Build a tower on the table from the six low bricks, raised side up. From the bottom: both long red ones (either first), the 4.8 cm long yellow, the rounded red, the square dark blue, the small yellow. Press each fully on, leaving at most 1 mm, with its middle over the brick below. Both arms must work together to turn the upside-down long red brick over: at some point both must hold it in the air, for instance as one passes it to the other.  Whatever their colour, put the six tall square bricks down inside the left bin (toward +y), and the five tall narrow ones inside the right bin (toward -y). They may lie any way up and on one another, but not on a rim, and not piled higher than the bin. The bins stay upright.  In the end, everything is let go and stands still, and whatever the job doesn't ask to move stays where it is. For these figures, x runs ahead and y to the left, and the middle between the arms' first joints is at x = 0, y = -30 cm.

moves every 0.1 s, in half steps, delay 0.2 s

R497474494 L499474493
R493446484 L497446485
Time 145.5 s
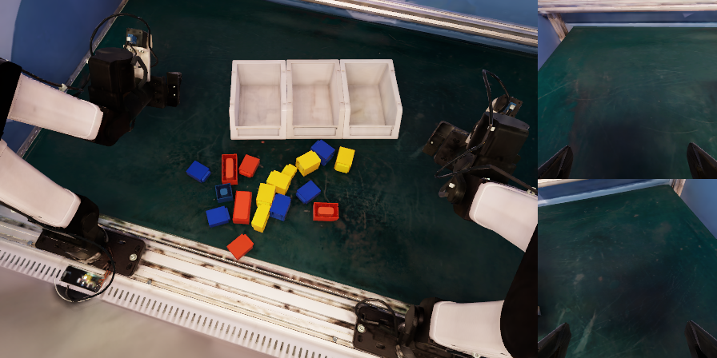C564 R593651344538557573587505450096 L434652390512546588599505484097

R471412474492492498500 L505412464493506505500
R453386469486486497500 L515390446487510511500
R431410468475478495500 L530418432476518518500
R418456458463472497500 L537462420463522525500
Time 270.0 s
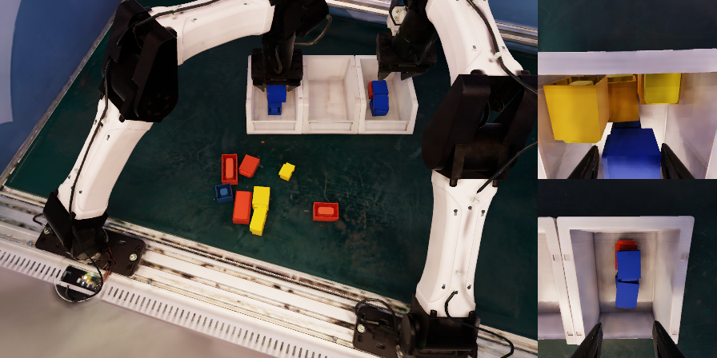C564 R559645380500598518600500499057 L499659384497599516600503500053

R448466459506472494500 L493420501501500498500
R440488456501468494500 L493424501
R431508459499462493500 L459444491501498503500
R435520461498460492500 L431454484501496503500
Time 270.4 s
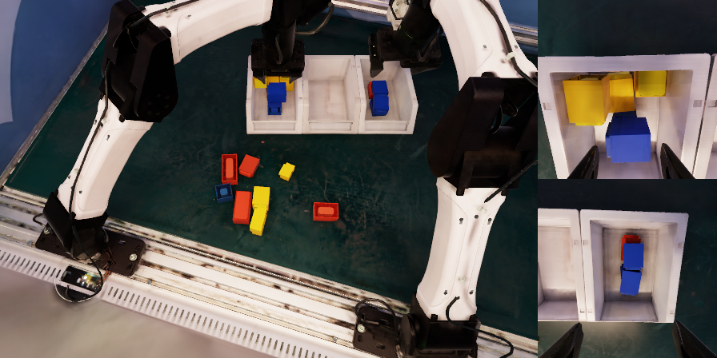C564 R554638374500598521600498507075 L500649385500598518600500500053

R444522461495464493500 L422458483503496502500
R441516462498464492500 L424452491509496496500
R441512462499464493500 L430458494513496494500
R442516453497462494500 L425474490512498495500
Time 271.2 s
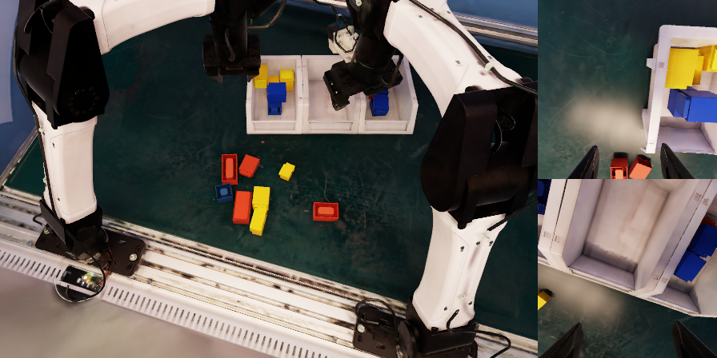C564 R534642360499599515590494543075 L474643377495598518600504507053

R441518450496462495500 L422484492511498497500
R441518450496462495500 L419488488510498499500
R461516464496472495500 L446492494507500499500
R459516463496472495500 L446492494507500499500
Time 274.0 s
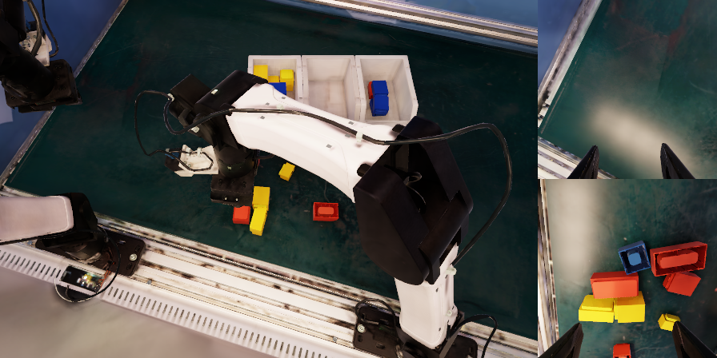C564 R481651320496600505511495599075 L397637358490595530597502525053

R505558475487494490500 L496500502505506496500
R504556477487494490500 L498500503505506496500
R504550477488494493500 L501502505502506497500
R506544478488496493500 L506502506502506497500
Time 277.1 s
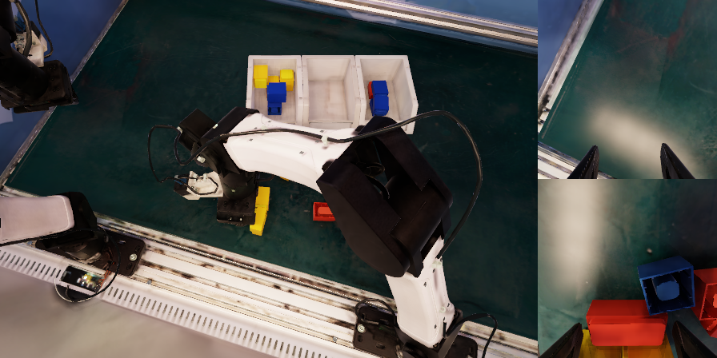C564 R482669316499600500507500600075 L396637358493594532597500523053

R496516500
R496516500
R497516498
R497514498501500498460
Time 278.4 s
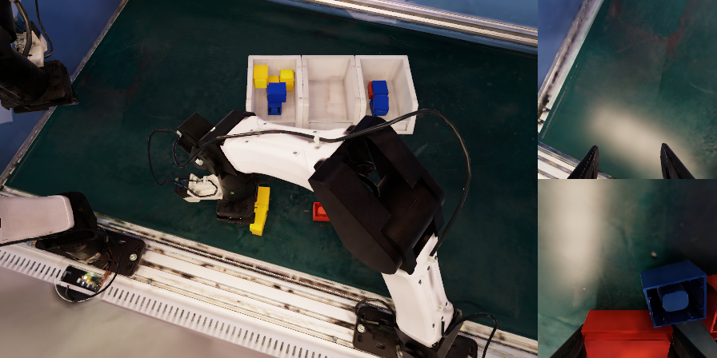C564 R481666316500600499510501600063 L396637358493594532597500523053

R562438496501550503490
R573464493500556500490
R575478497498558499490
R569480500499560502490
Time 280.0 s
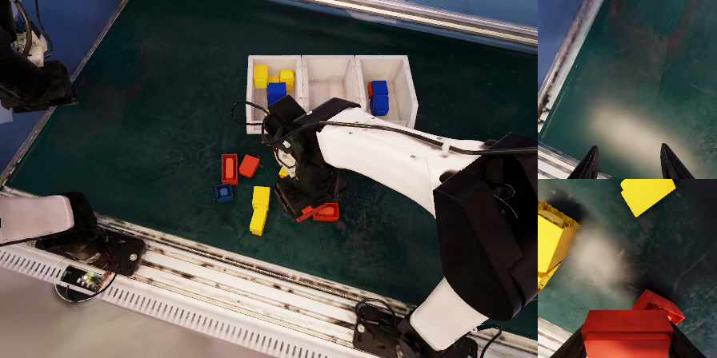C564 R516661313501600498591500542063 L396637358493594532597500523053

R557484505506558506490
R557486505506558506490
R559488506507558504490
R557488505507558504490
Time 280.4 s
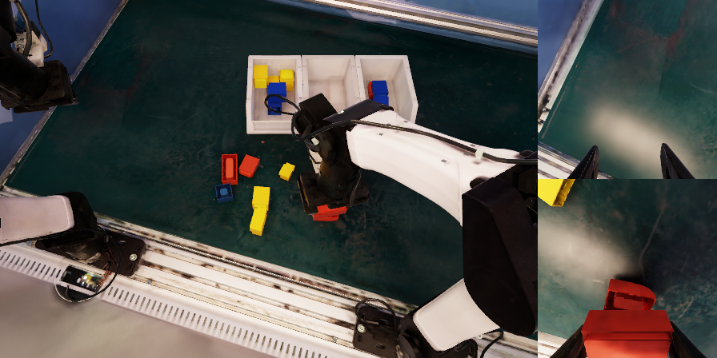C564 R526661313501600498599500514063 L396637358493594532597500523053

R557488505507558504490
R560488504507558504490
R560488504507558504490
R558488503506558501490
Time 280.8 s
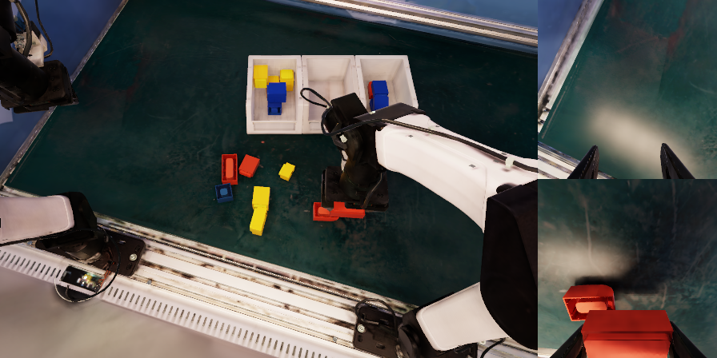C564 R535661312500600498599500485063 L396637358493594532597500523053

R558488503506558501490
R558490503506556501490
R561490502506558501490
R561490502506556501490
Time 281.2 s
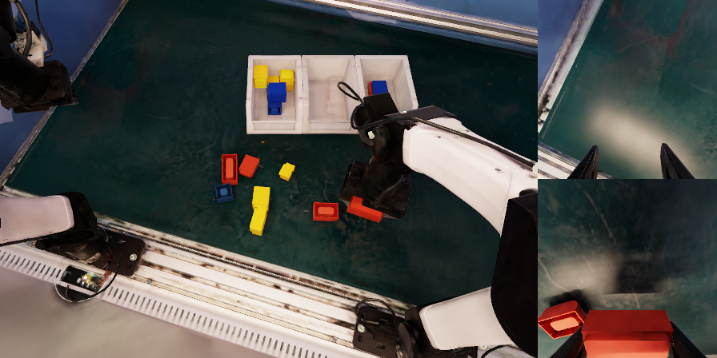C564 R545662312500600498588499453063 L396637358493594532597500523053

R561490502506556501490
R562490501506556501490
R557490500506554501490
R550490501507548499490
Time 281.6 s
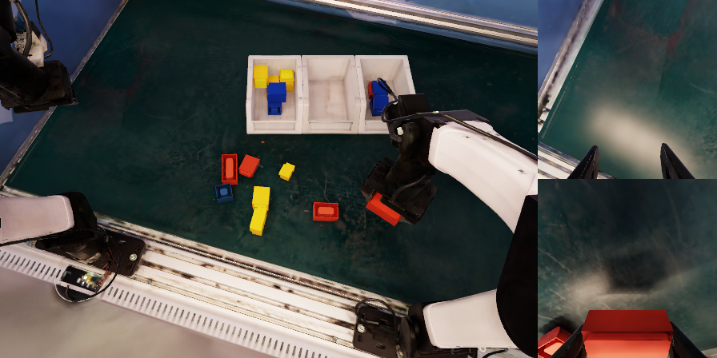C564 R553662312500600499574499433063 L396637358493594532597500523053

R538490501507538499490
R533490503507532499490
R530490503507528499490
R529490505507524499490
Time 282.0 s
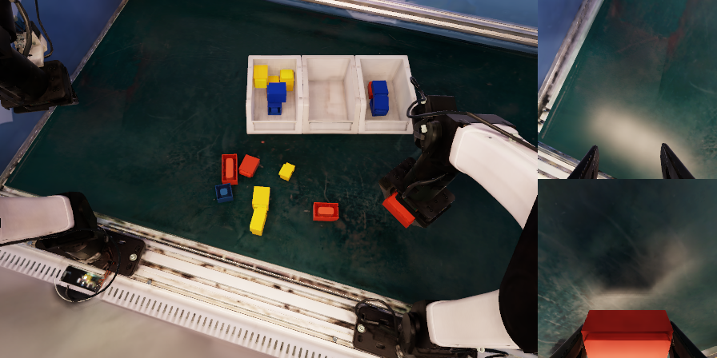C564 R560662312500600499558499418063 L396637358493594532597500523053

R520490505507516499490
R515496502505512499490
R512502500504508500490
R511506497503508499490
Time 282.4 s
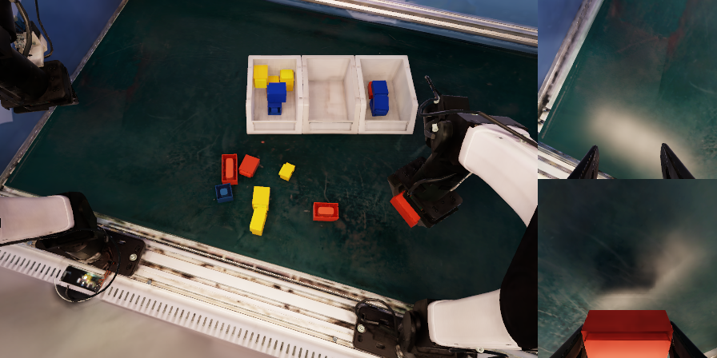C564 R562663313500600500550500414063 L396637358493594532597500523053

R512508500503506499490
R509504500
R509500500
R509498500
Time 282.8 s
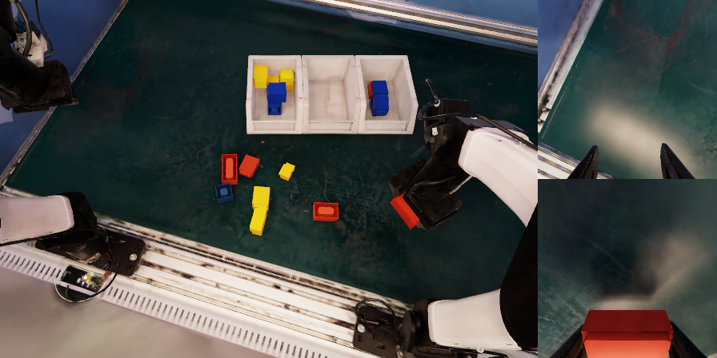C564 R563664312500600501549501413063 L396637358493594532597500523053

R509498500
R510498499
R510498499
R508498498
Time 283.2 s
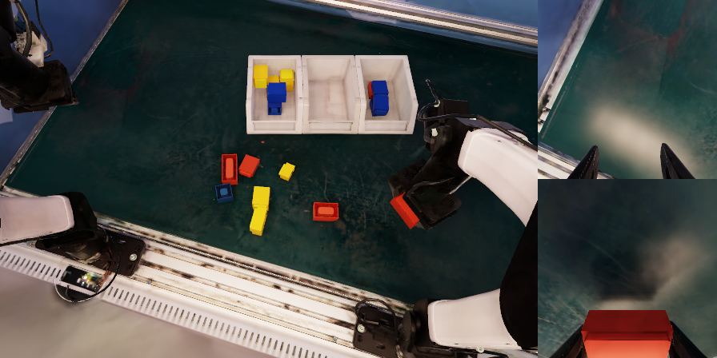C564 R563664313500600501548501412063 L396637358493594532597500523053

R503496499
hold
hold
hold
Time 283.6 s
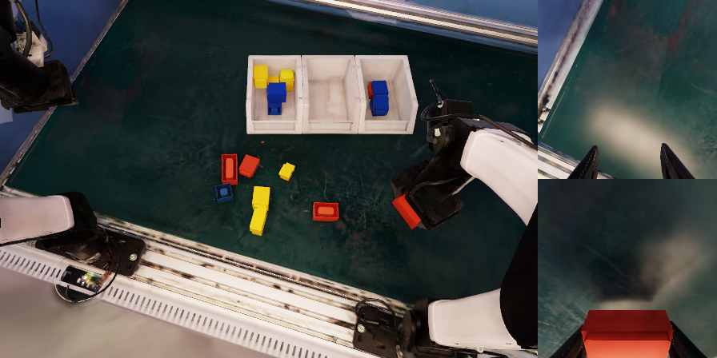C564 R564664312500600501547501412063 L396637358493594532597500523053

hold
hold
hold
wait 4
R497516501504500498490
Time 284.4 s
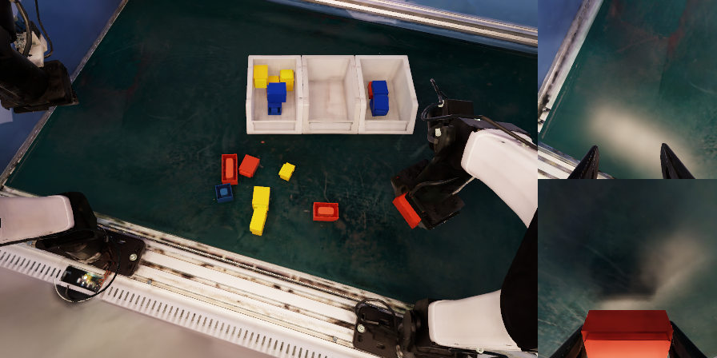C564 R564664313500600502547501412063 L396637358493594532597500523053

R494530503505498496490
R495536501505498496490
R498530508505500496490
R500522512
R500520512
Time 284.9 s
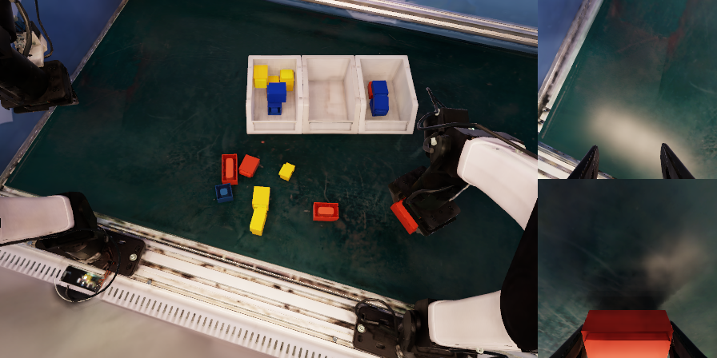C564 R563668311500600502547502412063 L396637358493594532597500523053

R501522507
R499524502
R499520502
R498514503
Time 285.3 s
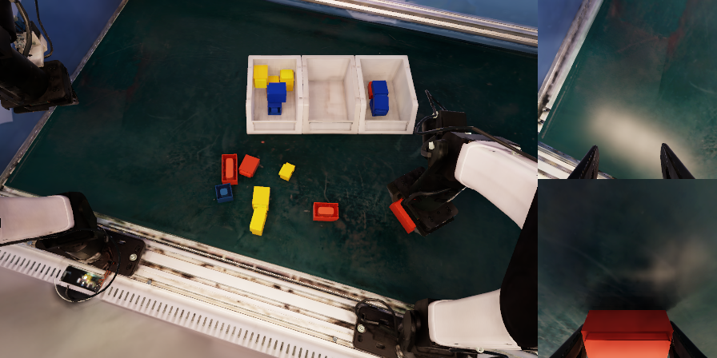C564 R563669312501600504547503412063 L396637358493594532597500523053

R500510504498498499514
R500508504497498498511
R499508502497498498509
R500506500
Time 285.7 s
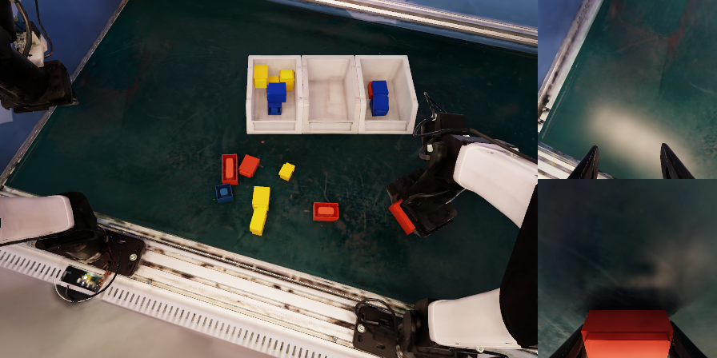C564 R563670311501600504547503412074 L396637358493594532597500523053

R498490499
R499476497494498499500
R492446502497492498482
R483418509498486499482
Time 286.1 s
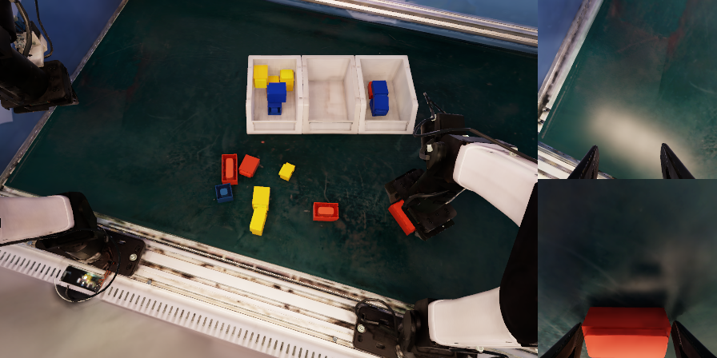C564 R563670311501600502547501412073 L396637358493594532597500523053

R465430517501470498491
R452458516500458500492
R443486511495448501492
R443494516496446502492
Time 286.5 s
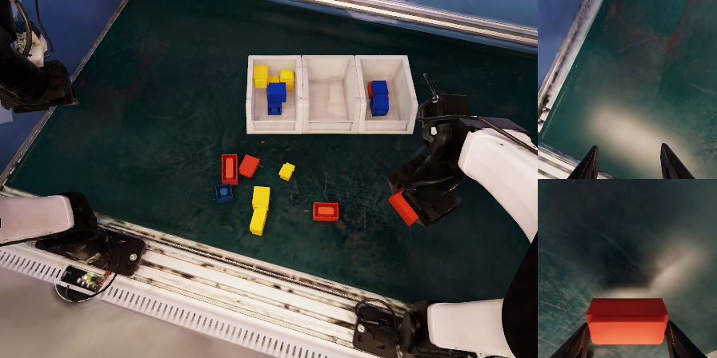C564 R559659314501600505556504417063 L396637358493594532597500523053

R440494528499444502490
R437494533502444504490
R436494532502442504490
R436494532501442505490
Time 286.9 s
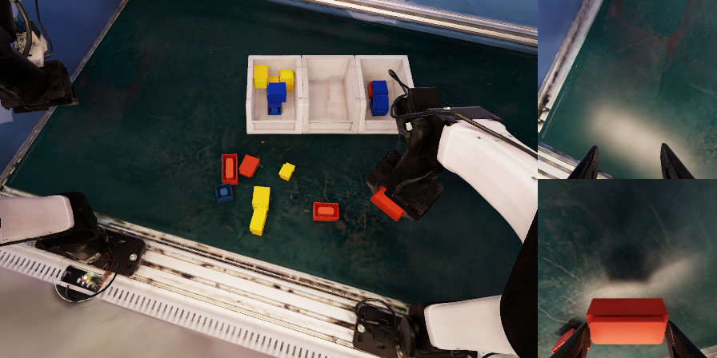C564 R549658316500600504578503438063 L396637358493594532597500523053

R433492533503442506490
R431492532503442506490
R430492529503442506490
R430494529502442504490
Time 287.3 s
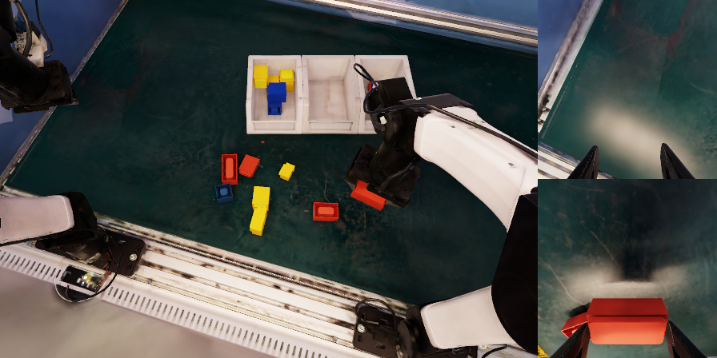C564 R541657319497600505591505459063 L396637358493594532597500523053

R431494528502442504490
R430496527502440504490
R430496527504440505490
R430496527504440505490
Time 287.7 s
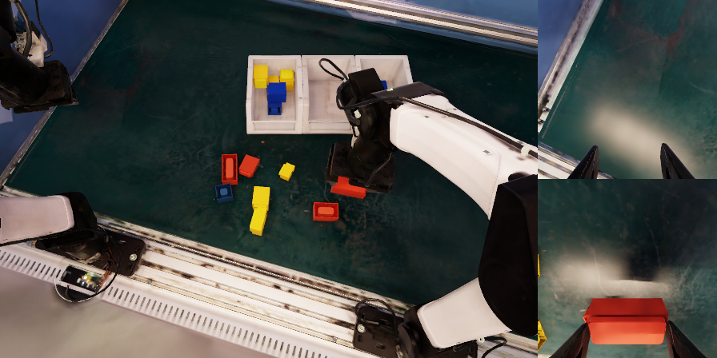C564 R532656323495600506599506486063 L396637358493594532597500523053

R430496527504440505490
R429494528504440505490
R427496527504440505490
R428496526504440505490
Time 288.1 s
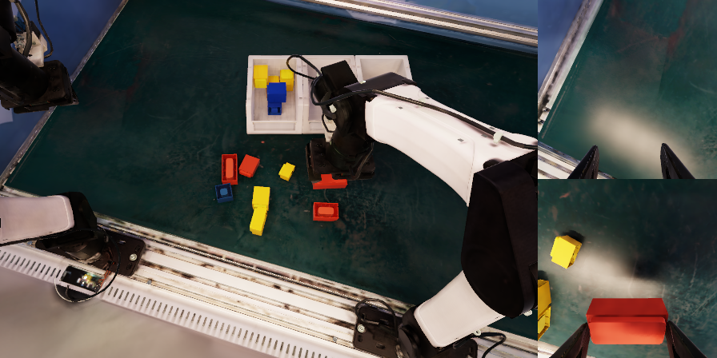C564 R522655327492599506599507514063 L396637358493595532597500523053

R427498523505440503490
R427498523505440503490
R427496523505440503490
R427498523505440503490
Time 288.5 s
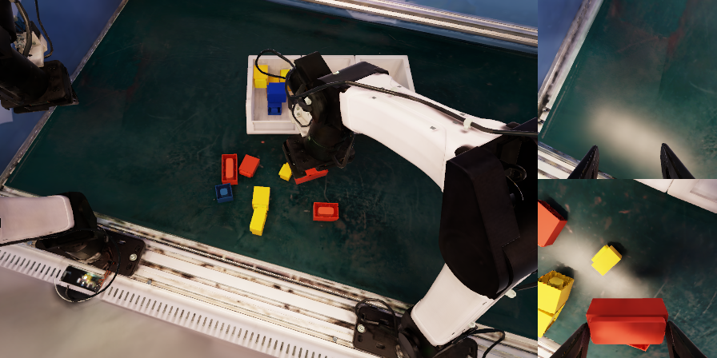C564 R513654330490599507591506541063 L396637358493595532597500523053

R428498521505440503490
R428498521505438503490
R426500520503438502490
R426500520506438501490
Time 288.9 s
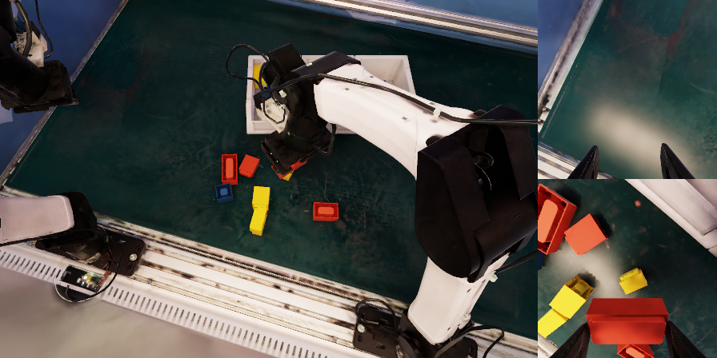C564 R503653334488599508576504565063 L396637358493595532597500523053

R427500518506440501490
R434500515505446503490
R449502512503458502490
R460514509502468504490
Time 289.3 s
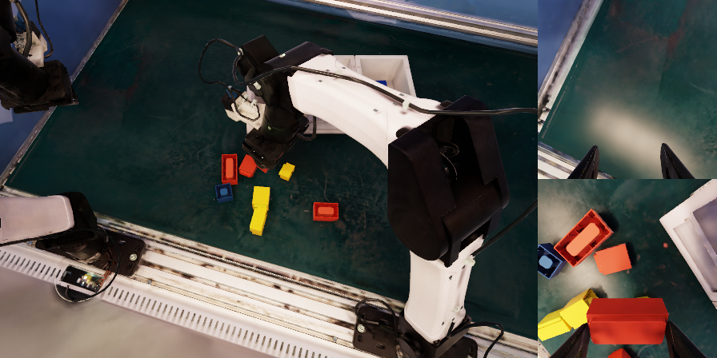C564 R494652338486599509556501583063 L396637358493595532597500523053

R467524506501474503490
R465530505501478503490
R463528509501480505490
R465524510503486506490
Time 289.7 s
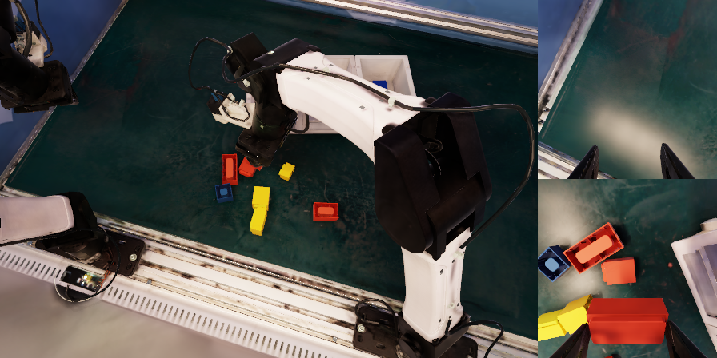C564 R492654339486599507545500589063 L396637358493595532597500523053

R470520508503490506490
R474524506501492505490
R477530501500492504490
R479532500498494503490
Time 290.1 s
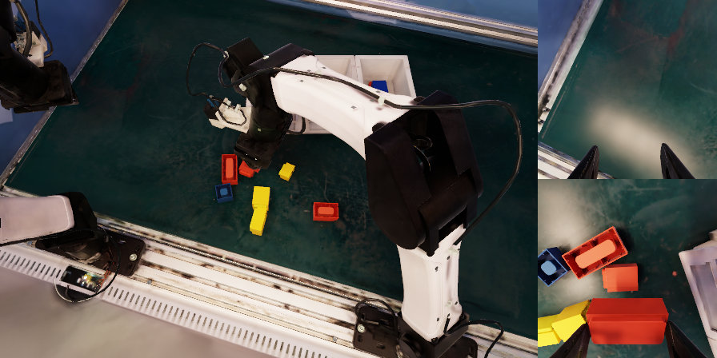C564 R490655340485599508542499591063 L396637358493595532597500523053

R481530496498494503490
R480524498498494503490
R481522496498494503490
R480520498498494503490
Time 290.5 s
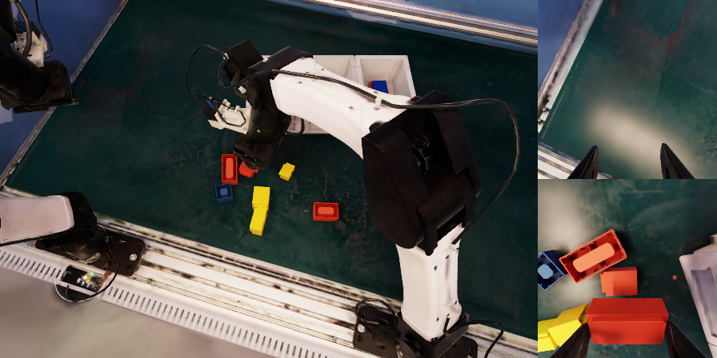C564 R490657340485599508542499591063 L396637358493595532597500523053

R480520498498494503490
R483516497498496503490
R489510499
R496502500
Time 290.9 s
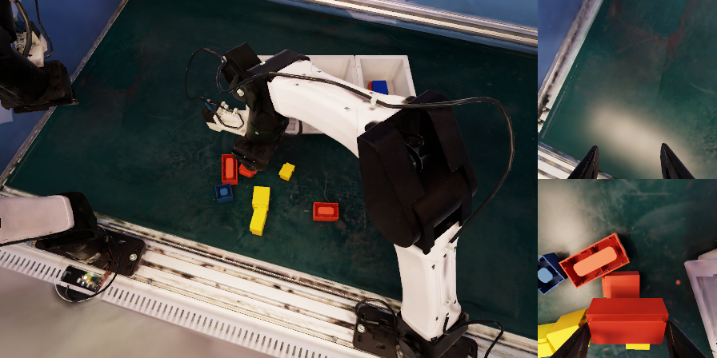C564 R488659340484598507540500592063 L396637358493595532597500523053

hold
hold
hold
hold
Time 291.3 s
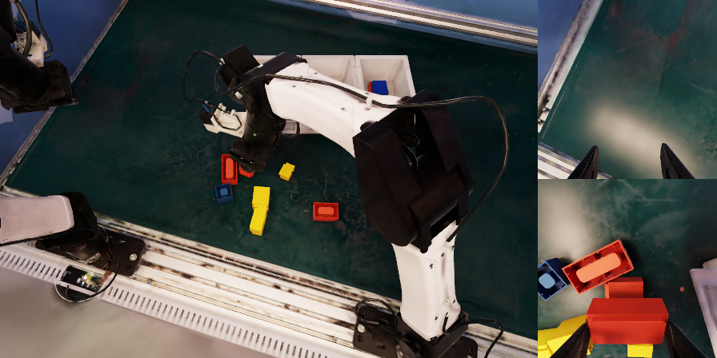C564 R487659339483598507539500592063 L396637358493595532597500523053

R506472497498502499490
R510446494497504498490
R527444490496520500490
R540448491495536501490
R556462483495548501490
R565468479495556501490
R570472482495560501490
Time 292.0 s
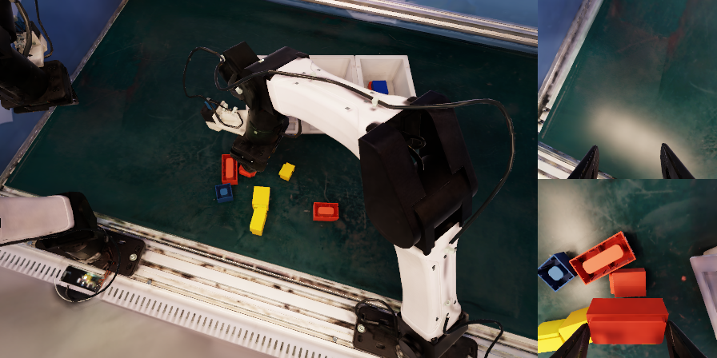C564 R490656337485599505548503588063 L396637358493595532597500523053

R565474487496562502490
R563474490498562503490
R563476490499562502490
R562478492501562503490
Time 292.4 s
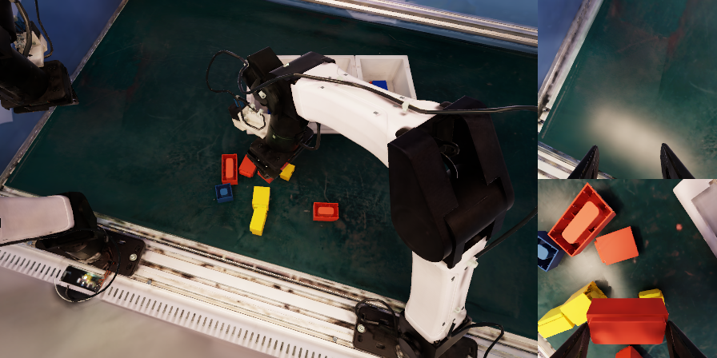C564 R501656332487599502570507571063 L396637358493595532597500523053

R562478492501562503490
R564480493502562501490
R563480494502562501490
R564482493500562500490
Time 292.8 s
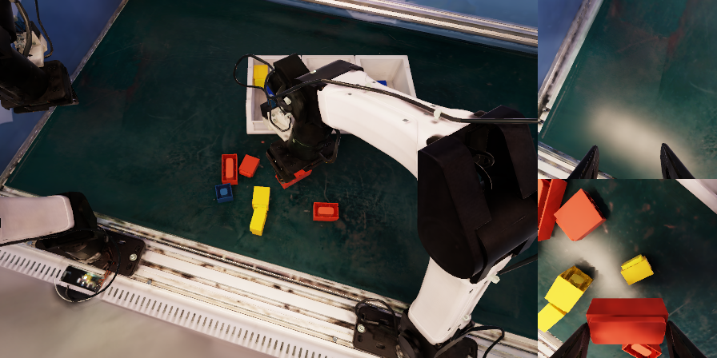C564 R510656329488599502587509549063 L396637358493595532597500523053

R563484490500560500490
R563484490501560498490
R564484488501560498490
R564484488502560497490
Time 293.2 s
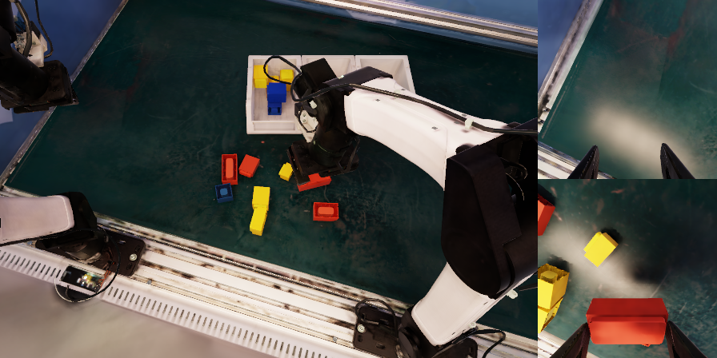C564 R519657325490599501597510523063 L396637358493595532597500523053

R568486490502562497490
R569486489503562495490
R569488489503562495490
R569488489503560495490
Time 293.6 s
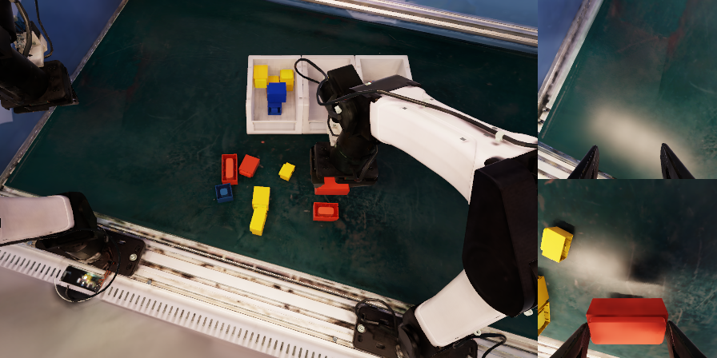C564 R528657322491600501599509495063 L396637358493595532597500523053

R569488489503560495490
R569490489501560494490
R570490487502560492490
R571492485502560492490
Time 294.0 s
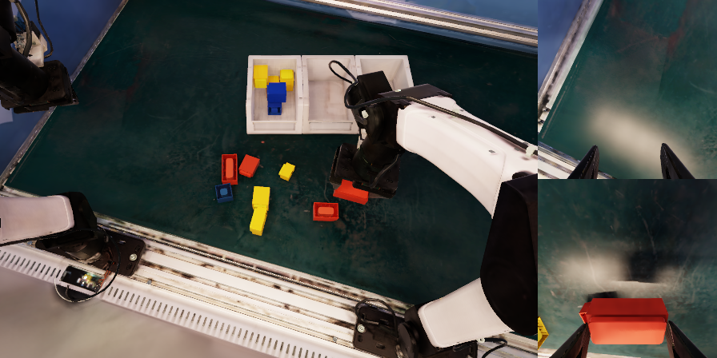C564 R537657319492600502594508467063 L396637358493595532597500523053

R571492481502560492490
R572492483502560492490
R570492482502558492490
R570492482500558491490
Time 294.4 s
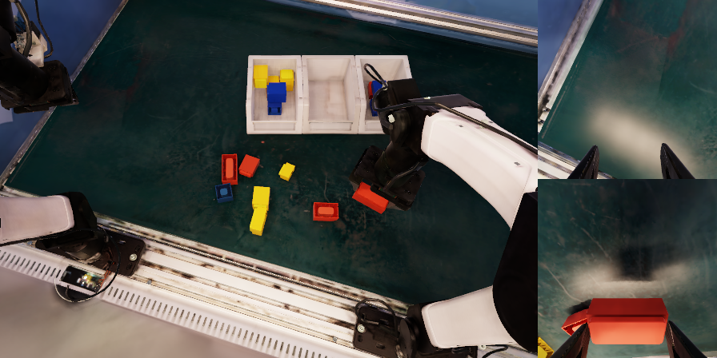C564 R547658316494600502581506442063 L396637358493595532597500523053

R565492482500554491490
R554492487500542491490
R546492487500538491490
R543492490503534490490
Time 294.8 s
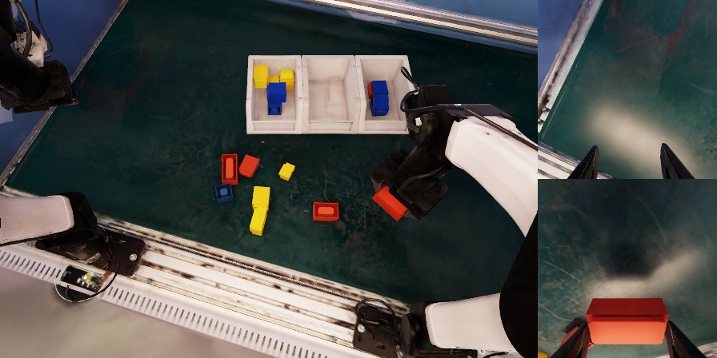C564 R556658314496600502563504422063 L396637358493595532597500523053

R541492489503532490490
R537490491503526490490
R531494495502520492490
R526502494502514492490
